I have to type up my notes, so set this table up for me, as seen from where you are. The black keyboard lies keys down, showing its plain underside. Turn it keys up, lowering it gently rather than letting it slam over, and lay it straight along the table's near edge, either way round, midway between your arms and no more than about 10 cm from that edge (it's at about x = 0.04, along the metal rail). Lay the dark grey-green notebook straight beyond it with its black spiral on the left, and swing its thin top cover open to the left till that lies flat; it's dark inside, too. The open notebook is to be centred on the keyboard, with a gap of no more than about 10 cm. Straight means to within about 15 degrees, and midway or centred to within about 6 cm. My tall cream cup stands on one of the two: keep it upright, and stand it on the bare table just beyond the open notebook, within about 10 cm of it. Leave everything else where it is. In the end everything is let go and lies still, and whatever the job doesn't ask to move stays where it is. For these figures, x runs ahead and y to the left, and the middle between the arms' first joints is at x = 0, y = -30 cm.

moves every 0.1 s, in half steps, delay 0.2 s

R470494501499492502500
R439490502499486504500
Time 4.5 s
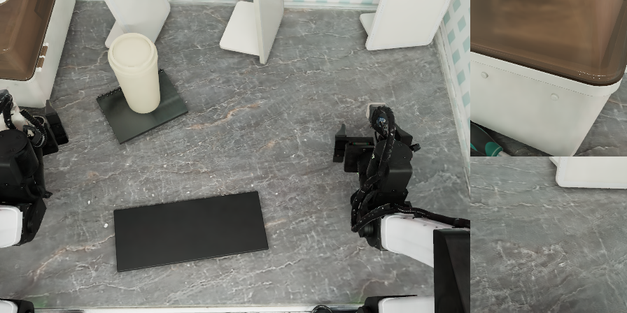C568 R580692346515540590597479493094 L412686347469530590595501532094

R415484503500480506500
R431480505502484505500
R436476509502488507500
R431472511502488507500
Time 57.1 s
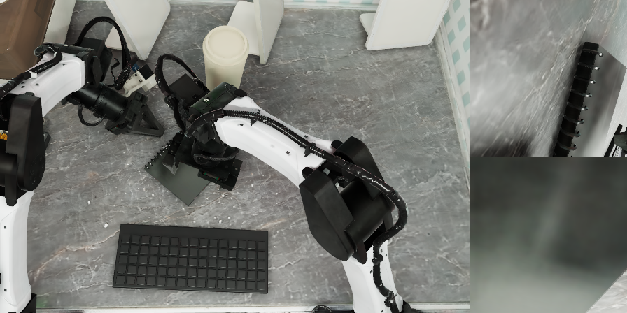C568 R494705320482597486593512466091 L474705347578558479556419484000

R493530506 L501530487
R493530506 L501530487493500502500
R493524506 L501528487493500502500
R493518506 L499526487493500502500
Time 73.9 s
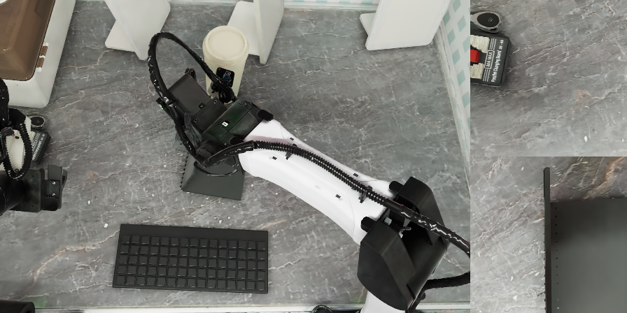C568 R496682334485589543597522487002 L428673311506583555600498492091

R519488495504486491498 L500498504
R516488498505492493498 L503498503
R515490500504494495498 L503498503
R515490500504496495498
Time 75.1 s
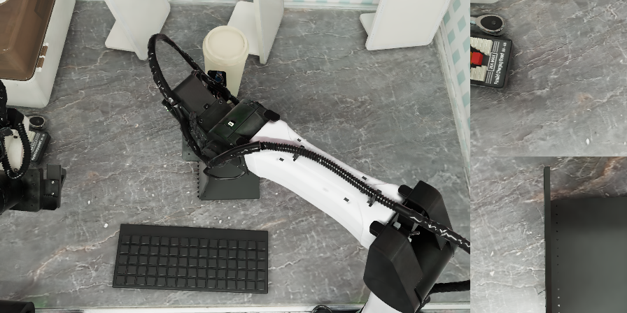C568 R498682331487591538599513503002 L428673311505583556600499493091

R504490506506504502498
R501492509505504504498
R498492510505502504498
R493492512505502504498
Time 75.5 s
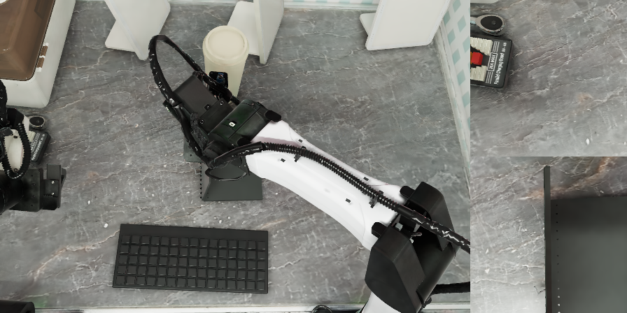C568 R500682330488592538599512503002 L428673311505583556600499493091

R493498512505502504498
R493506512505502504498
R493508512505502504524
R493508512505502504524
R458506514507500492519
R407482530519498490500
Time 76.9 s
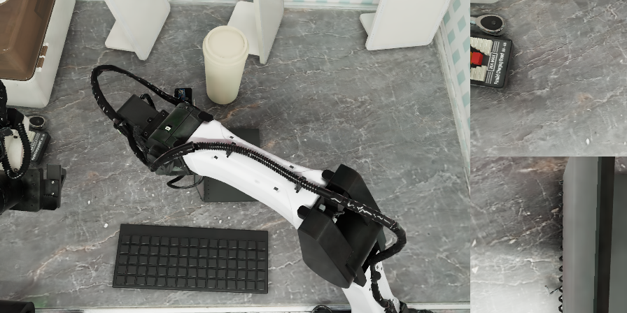C568 R491693327509594533599490503027 L428673311505583556600499493091

R413516535526500527527
R421520538526500527519
R432526536524500527528
R435524534522500526518
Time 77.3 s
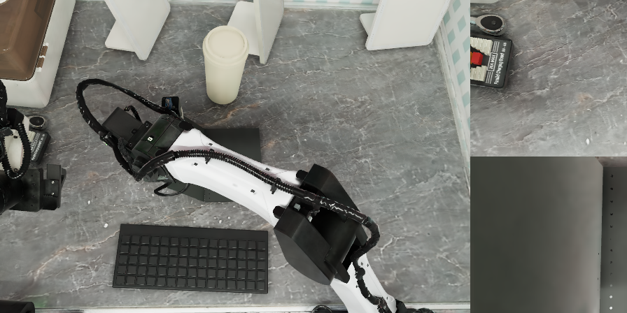C568 R486700327510594534599489503056 L428673311505583556600499493091

R435508534521500528509
R428496534521500528512
R425488533521500528512
R412472532522500526507
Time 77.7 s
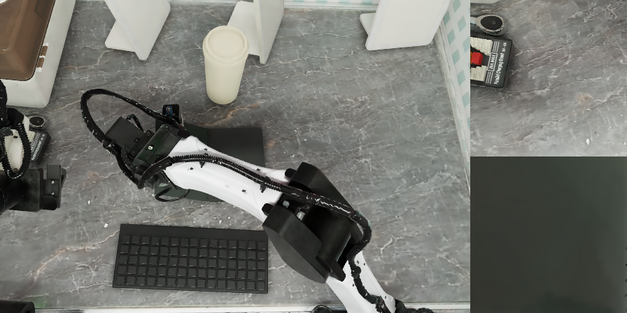C568 R486706327509593535599489502082 L428673311505583556600499493091

R400456531520498525500
R403450533521498528500
R419452530522498526500
R438462525519500523500
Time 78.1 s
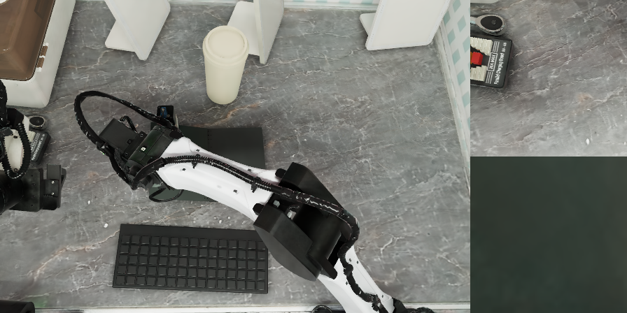C568 R482707328509593536599490502091 L428673311505583556600499493091

R442466527519500523500
R438464527518500524500
R435464528520500525500
R440468528518500524500
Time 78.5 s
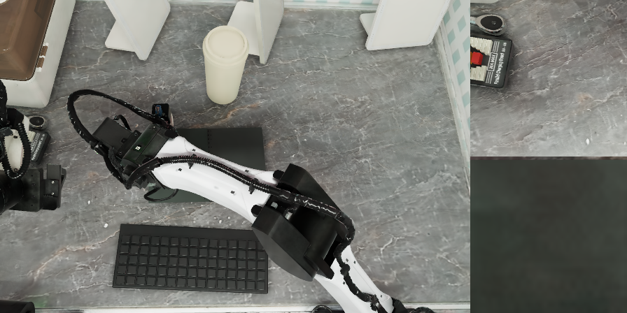C568 R481706327509593536599490502091 L428673311505583556600498493091

R453480522513500520500
R467490519509500514500
R476494516506500511500
R484496513505500509500
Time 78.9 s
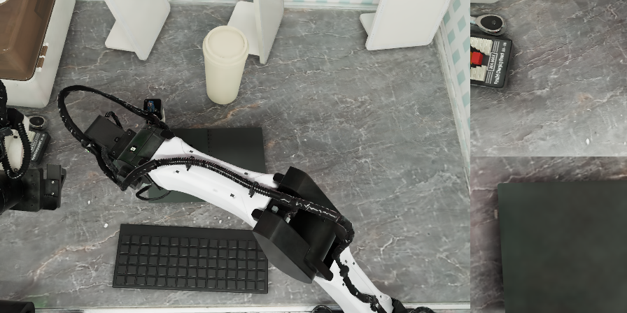C568 R475703329503591541600496502091 L428673311505583556600498493091

R491498507
R497500503
hold
R504502500
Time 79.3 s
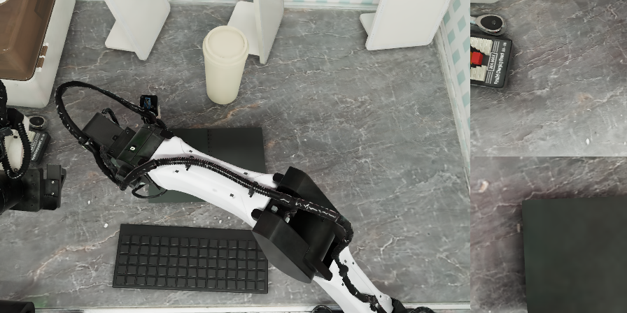C568 R473702331499590544600500502091 L428673311505583556600498493091

R505502498
R505502498
R505502498
R505502498
R503502497
R503502497
R503502497
R505468498
R503434497
R528410494
R551394490500498504500
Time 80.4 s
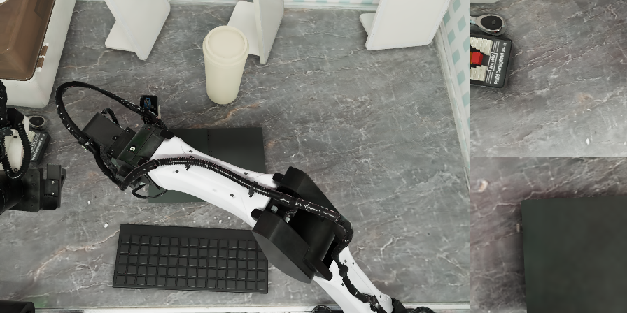C568 R473701331500590543600499502091 L428673311505583556600498493091

R601412478
R636424476498496506500
R647438476500494511500
R634446482502492516500
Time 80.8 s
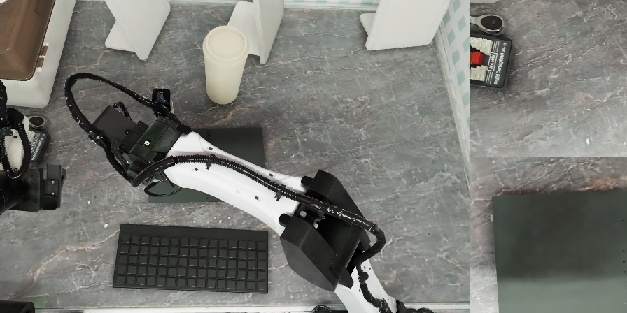C568 R484692327502591542600497501091 L428673311505583556600498493091

R623450482505488519500
R617452482508486518500
R618454480510484517500
R618456480513484516500
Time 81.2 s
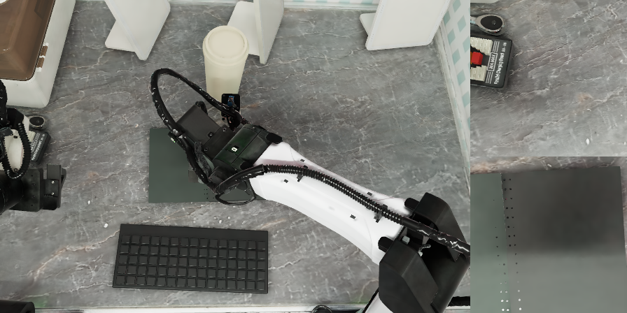C568 R512686323502591541600498500091 L428673311505583556600498493091

R619458480515482512500
R622460479515482510500
R622462479517480507500
R623464478518478503500
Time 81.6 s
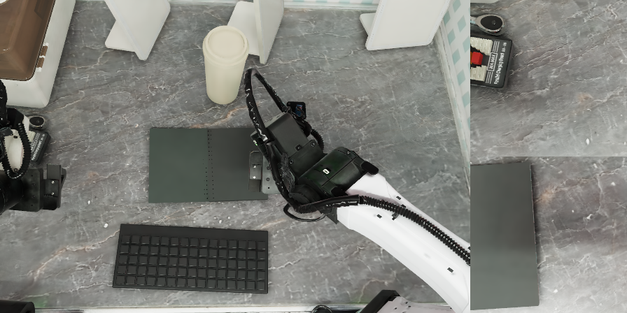C568 R536682318498589545600502500091 L428673311505583556600498493091

R621466477520476499500
R622468475519474497500
R569478482514474497500
R517486490507472498500
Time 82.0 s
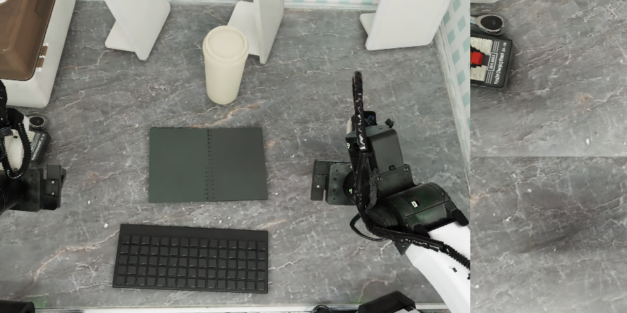C568 R562677315499585553600502499091 L428673311505583556600498493091

R473494498504470501500
R474492500502478505500
R480492503502484505500
R481492503504488506500
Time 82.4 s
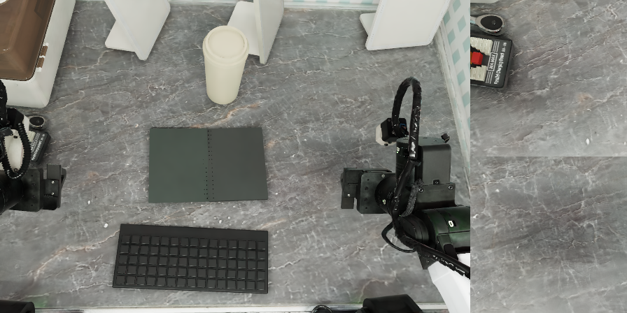C568 R570676313499583556600499504091 L428673311505583556600498493091

R486490503505492504500
R492490503505494504500
R494490504
R498492506
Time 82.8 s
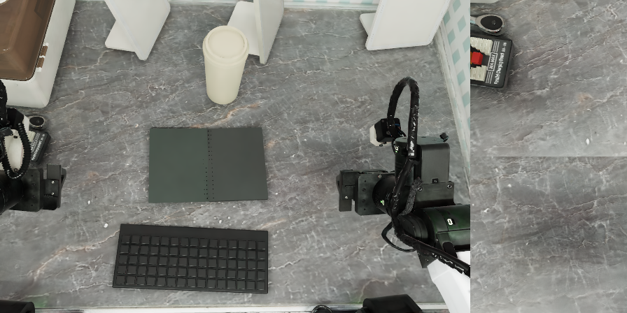C568 R568676312495584555600500509091 L428673311505583556600498493091

R500494504
R502494505
R502494505
R501496503
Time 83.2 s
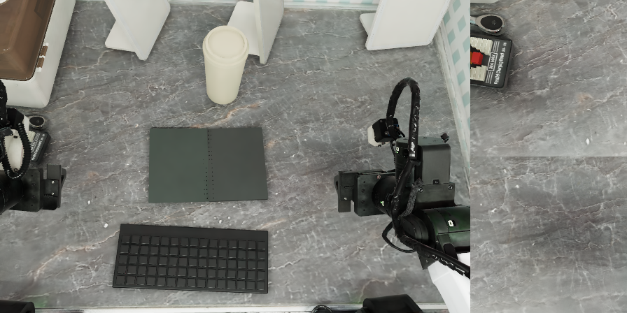C568 R567676312492583555599502512091 L428673311505583556600498493091

R501496503
hold
hold
hold
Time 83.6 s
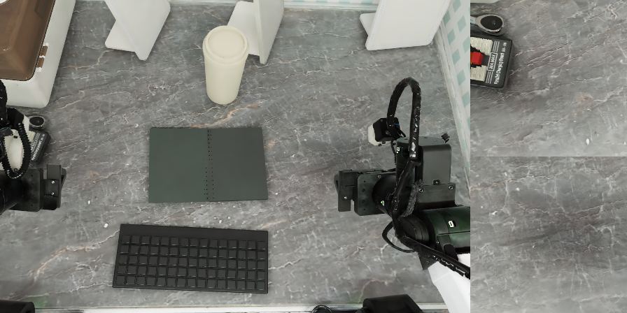C568 R567675313492583556599502512091 L428673311505583556600498493091

hold
hold
hold
hold
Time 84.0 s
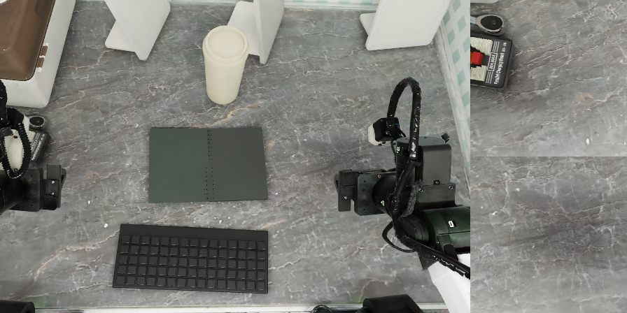C568 R567675313492583556599502512091 L428673311505583556600498493091

hold
hold
hold
hold
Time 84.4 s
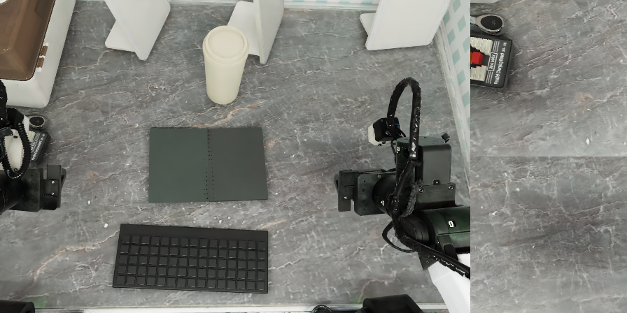C568 R567675313492583556599502512091 L428673311505583556600498493091

hold
hold
hold
hold
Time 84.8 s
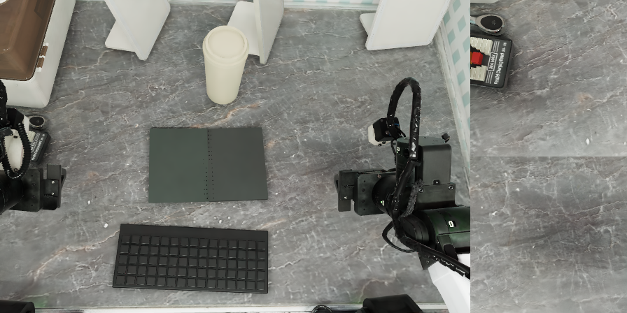C568 R567675313492583556599502512091 L428673311505583556600498493091

done
